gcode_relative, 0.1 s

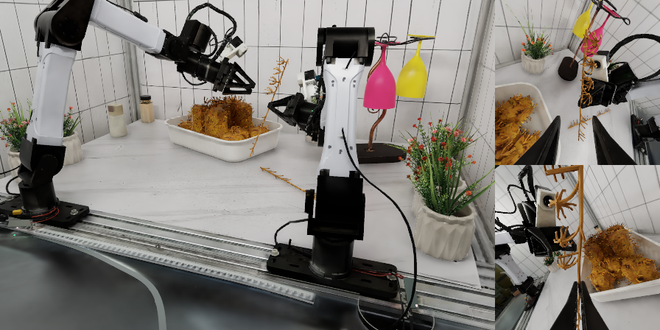R 427 -82 166, 24 97 7, 79 -16 -59, 3. L 430 -12 212, 30 -87 -40, -75 -47 46, 41. Camera -503 -342 385, 87 31 -37, 34 -94 -1

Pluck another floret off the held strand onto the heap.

T1 G91 G1 X0.0 Y0.0 Z0.0 A0.0 B0.0 C0.0 S0.0
T2 G91 G1 X0.0 Y0.0 Z0.0 A0.0 B0.0 C0.0 S41.7
